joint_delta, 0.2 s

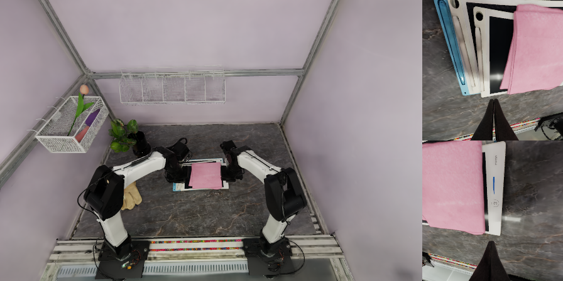R joints 23 99 70 -57 -10 23, 287 -150 67, 0 19 -98, 1 -98 -19, 0. L joints -35 106 78 -55 7 -37, 288 73 66, 0 -19 -98, 3 -98 19, 0. Camera -112 -61 874, 64 -1 -77, -2 -100 0

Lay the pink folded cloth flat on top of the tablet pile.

R472471574386499462516 L525469567394505533516
